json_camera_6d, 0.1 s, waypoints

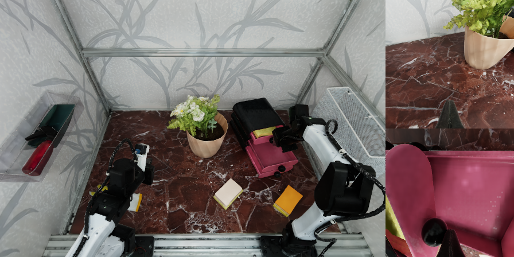R 372 70 886, -13 33 94, 24 93 -29, 0. L -168 128 771, 27 -38 88, 95 23 -20, 0. Camera 882, 0 -64 -77
{"right": {"position": [0.372, 0.070, 0.886], "rotation": [0.963, -0.186, 0.197, 0.239, 0.927, -0.289], "gripper": 0.000}, "left": {"position": [-0.168, 0.128, 0.771], "rotation": [0.125, -0.896, -0.427, 0.954, 0.226, -0.196], "gripper": 0.000}}

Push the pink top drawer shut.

{"right": {"position": [0.366, 0.035, 0.909], "rotation": [0.967, -0.186, 0.172, 0.234, 0.917, -0.323], "gripper": 0.000}, "left": {"position": [-0.168, 0.128, 0.771], "rotation": [0.125, -0.894, -0.430, 0.954, 0.227, -0.193], "gripper": 0.000}}
